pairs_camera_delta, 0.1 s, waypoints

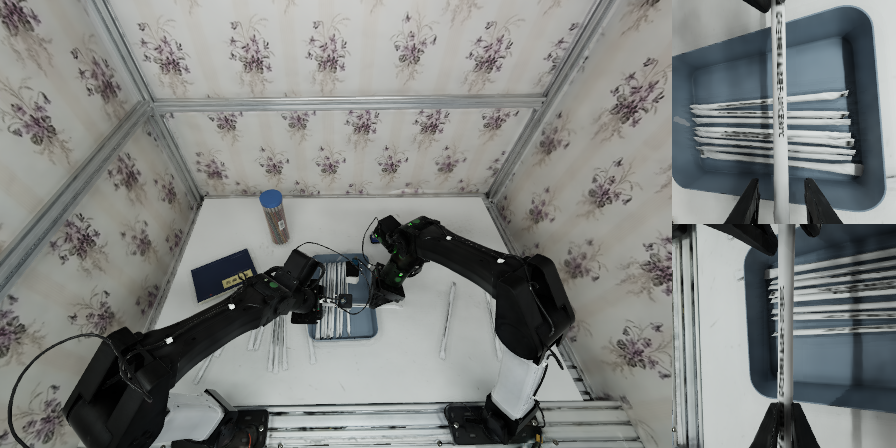R 95 202 727, -43 78 45, 2 -49 87, 7. L -37 208 732, 42 35 84, -4 93 -36, 30. Camera 789, 0 -65 -76

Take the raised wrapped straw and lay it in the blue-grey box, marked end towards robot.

R: position x=+1 y=+0 z=+1 rotation rx=+0.3 ry=+0.5 rz=+0.8 grip=-2 | L: position x=+2 y=+0 z=+0 rotation rx=+0.2 ry=+0.0 rz=+0.3 grip=+1
